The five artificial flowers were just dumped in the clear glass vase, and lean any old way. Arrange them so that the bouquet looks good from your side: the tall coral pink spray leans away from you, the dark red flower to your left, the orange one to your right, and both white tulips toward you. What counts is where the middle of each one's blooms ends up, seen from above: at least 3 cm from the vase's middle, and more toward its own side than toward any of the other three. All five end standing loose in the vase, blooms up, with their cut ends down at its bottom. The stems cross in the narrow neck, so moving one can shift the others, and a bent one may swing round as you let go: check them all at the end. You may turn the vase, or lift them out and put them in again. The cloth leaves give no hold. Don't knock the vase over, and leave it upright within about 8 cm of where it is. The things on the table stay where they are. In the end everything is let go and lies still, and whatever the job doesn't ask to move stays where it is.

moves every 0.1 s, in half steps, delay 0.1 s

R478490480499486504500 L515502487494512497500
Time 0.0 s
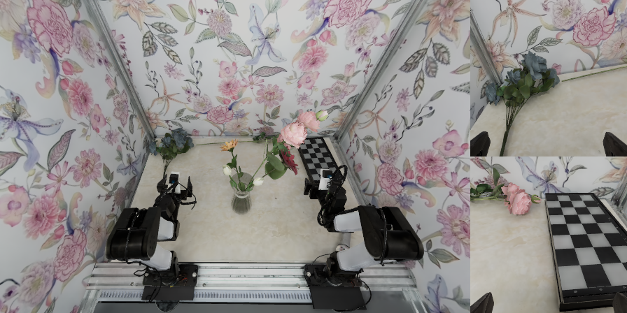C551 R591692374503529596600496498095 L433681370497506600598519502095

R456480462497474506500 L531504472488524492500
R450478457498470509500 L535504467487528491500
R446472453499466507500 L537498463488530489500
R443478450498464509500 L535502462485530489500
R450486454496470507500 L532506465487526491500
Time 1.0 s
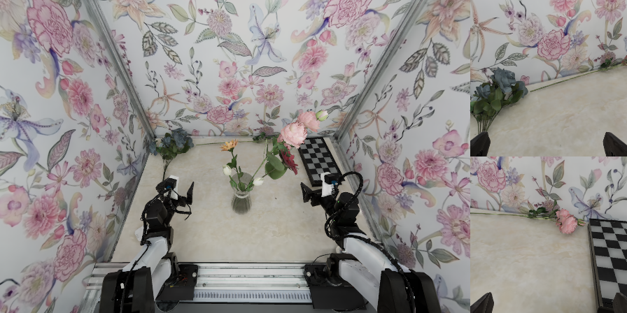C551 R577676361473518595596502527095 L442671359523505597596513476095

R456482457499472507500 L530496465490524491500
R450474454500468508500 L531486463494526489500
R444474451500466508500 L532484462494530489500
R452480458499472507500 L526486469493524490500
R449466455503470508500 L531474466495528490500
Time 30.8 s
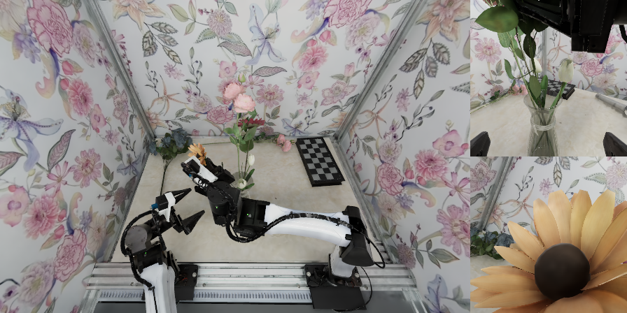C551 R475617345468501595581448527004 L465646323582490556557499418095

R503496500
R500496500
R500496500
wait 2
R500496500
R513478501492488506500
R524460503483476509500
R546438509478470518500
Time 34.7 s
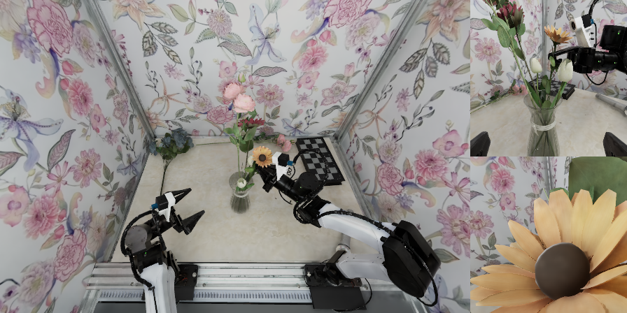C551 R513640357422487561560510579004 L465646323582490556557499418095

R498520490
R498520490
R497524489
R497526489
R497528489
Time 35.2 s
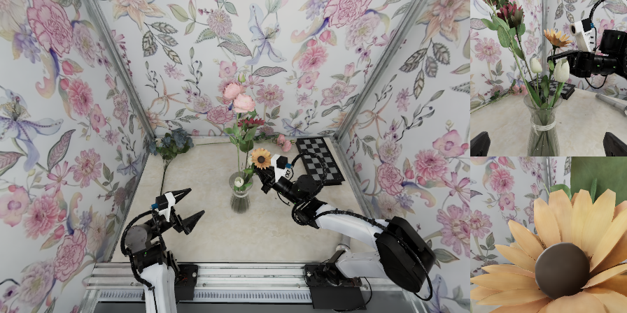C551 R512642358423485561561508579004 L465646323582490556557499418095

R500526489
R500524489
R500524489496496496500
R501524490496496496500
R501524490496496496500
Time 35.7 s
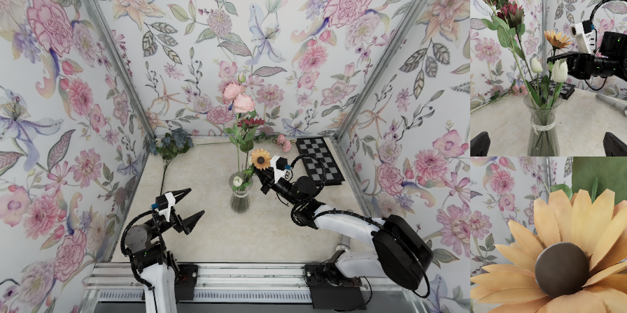C551 R512643357423484562561508579004 L465646323582490556557499418095

R500524489496496496500
R500522492496498496500
R500520494496498496500
R498514496
R498510496
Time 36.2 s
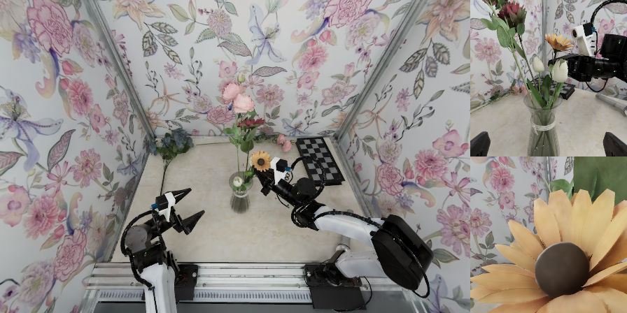C551 R513645357423485562561508579004 L465646323582490556557499418095

R498506496
R497506497
R497504497
R499502499
R499502499
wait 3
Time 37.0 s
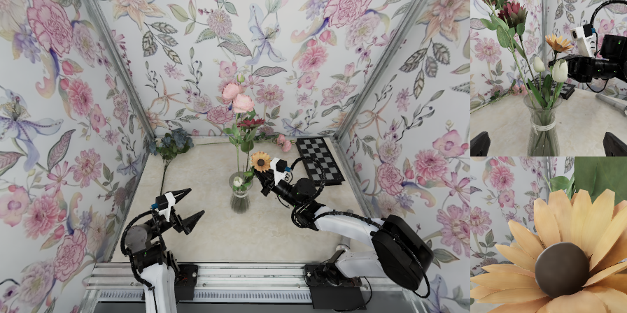C551 R513645357423486562561508579004 L465646323582490556557499418094

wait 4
R499502499497498500514
R499502499497498500513
R500498500500500500509
R507482507509506502500
R510476507513508504500
R510476507513506504500
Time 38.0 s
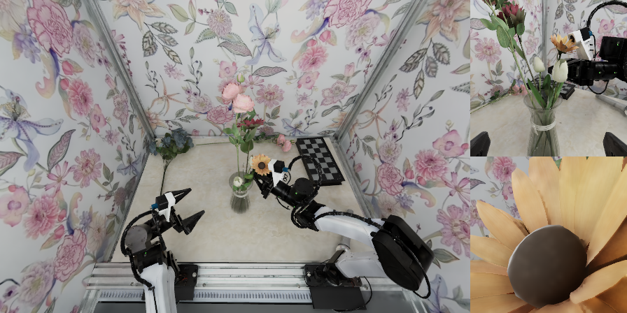C551 R511649355420491559558512580016 L465646323582490556557499418094

R526482489510504504500
R544492473507502501500
R560500452503500500500
R569502449501500499500
R548508465
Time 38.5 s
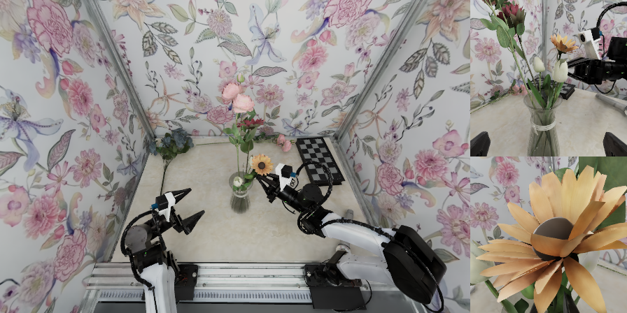C551 R518647350421487560559510580016 L465646323582490556557499418094

R542528466491496489500
R542546460487492482500
R541550461485492481500
R545542454486490479500
R548540451486488477500
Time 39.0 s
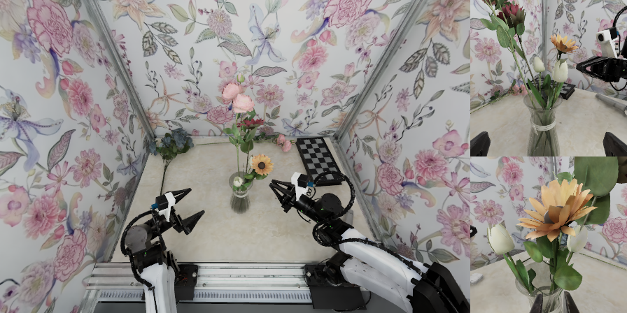C551 R528648341420490558558509581016 L465646323582490556557499418094

R541540459486490477500
R538534456488488478500
R531534458488488478500
R535524459491492481500
R523514466494492486500
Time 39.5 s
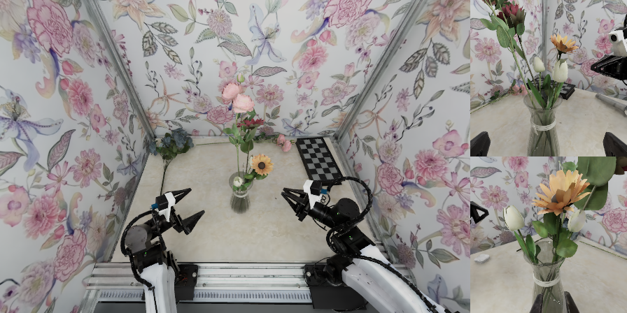C551 R539649333417498556556504583016 L465646323582490556557499418094

R517504470495492487500
R516504477494494489500
R517494475498494490500
R516490477500494492500
R512492478500494492500
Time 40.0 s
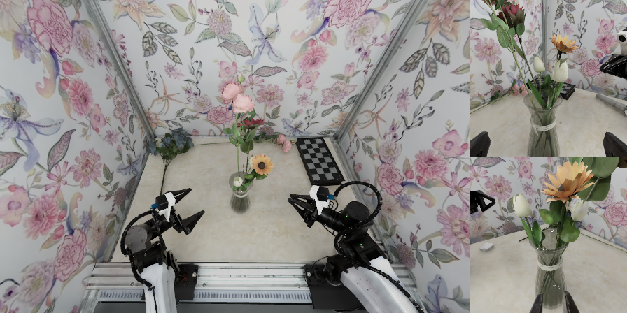C551 R543650328416503554554502584016 L465646323582490556557499418094

R512492478500496494500
R512492478500496494500
R513490480501496496500
R509490484
R504490487
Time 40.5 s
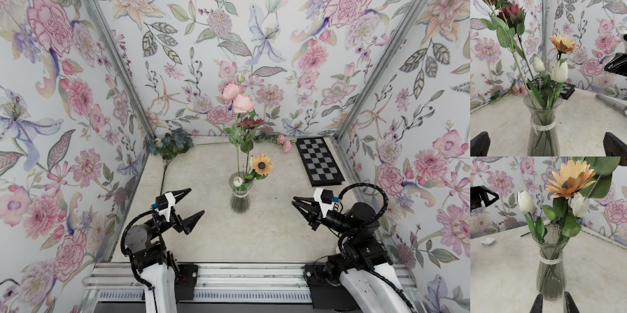C551 R545650326416506554554501584016 L465646323582490556557499418094

R501490490
R501488493
R503486494
R503486494
R501488496
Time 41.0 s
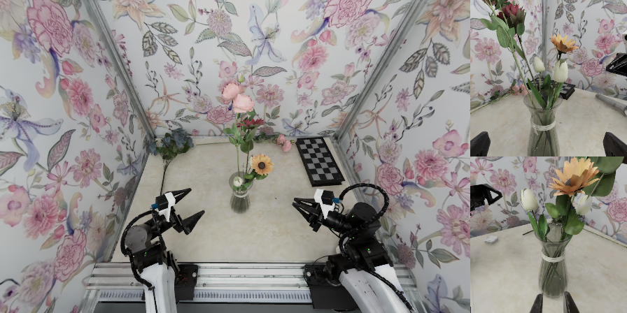C551 R545650325415506552553501585016 L465646323582490556557499418094

R500494497
hold
hold
hold
hold
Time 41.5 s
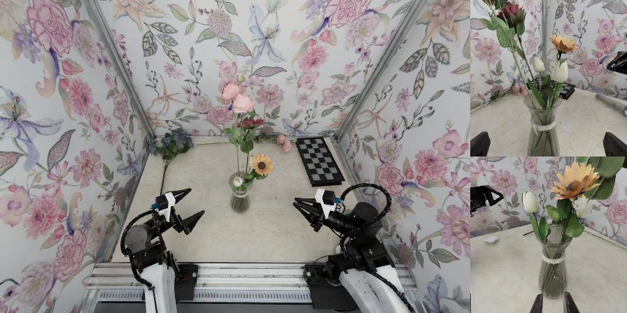C551 R545649324415506552552500585016 L465646323582490556557499418094

hold
R501484525500496506510
R502470551500490511510
R503458573499484516506
R498460579494482519500
R490458575494482519500
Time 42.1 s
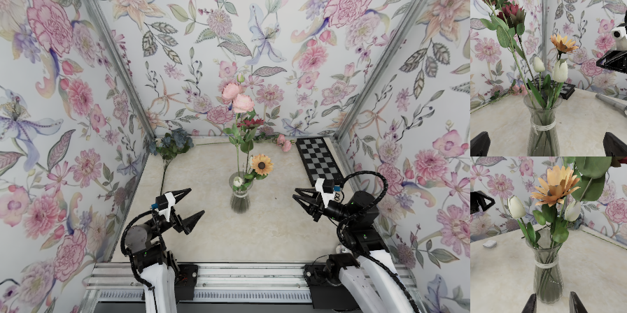C551 R547647336413506550550509586026 L465646323582490556557499418094

R489458574494486519500
R494466548498490514500
R488470551494492516500
R481472556488490516500
R475472572484490518500
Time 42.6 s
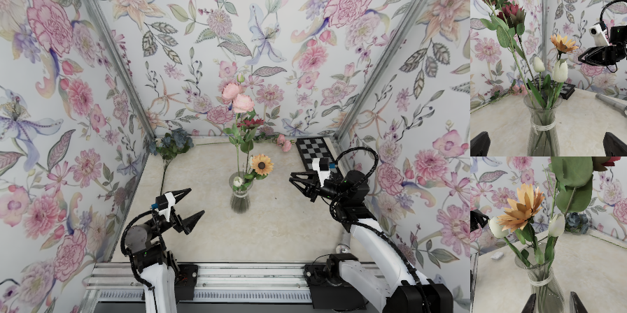C551 R545643349410501544543520588026 L465646323582490556557499418094

R465478576478488518500
R453484568475486518500
R450474563480486519500
R442474560478486518500
R437478556475486518500
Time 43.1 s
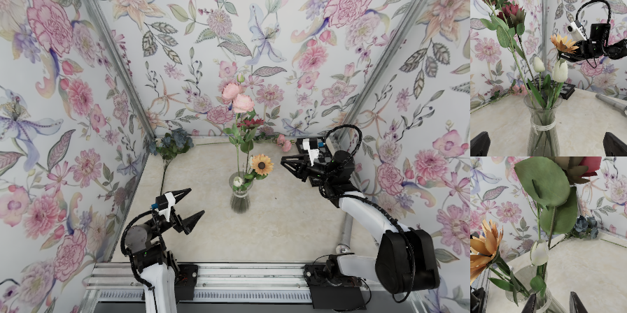C551 R538641363407499537535536587026 L465646323582490556557499418094

R434480551477486517500
R430484547479490514500
R424490544481492512500
R432494538485496511500
R436498534489498506500
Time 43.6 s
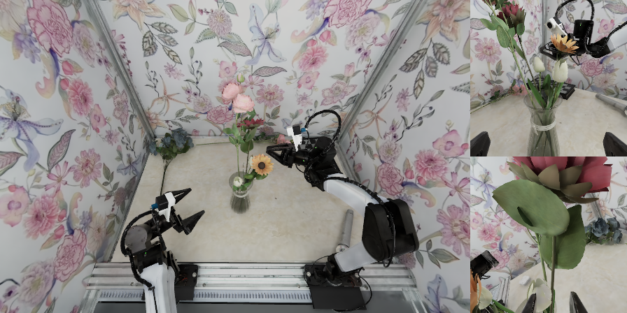C551 R524637372404496527522548585026 L465646323582490556557499418094

R443500529493502505500
R444500525494502503500
R454506520493504502500
R463512520493504502500
R468516520492504500500
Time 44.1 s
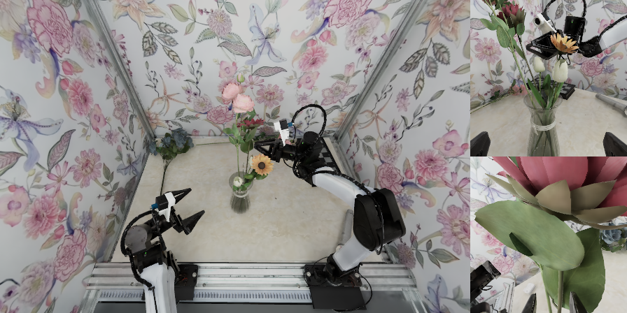C551 R513634375403494524518549585026 L465646323582490556557499418094

R471518520492504500500
R474518517492504500500
R475516515492504500500
R475516515493504499500
R474516517493504499500
